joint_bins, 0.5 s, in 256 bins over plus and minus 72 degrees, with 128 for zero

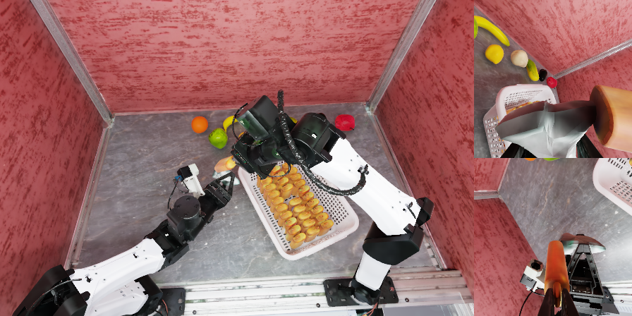R joints 52 103 126 -76 0 90, 266 33 331, 38 47 -79, -49 -63 -61, 5. L joints -46 63 24 33 -12 -63, 278 66 216, 83 -55 -11, -19 -46 87, 41. Camera -107 44 890, 56 -1 -83, -5 -100 -2

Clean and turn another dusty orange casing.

128 127 128 128 129 128 0 128 128 128 129 128 128 84
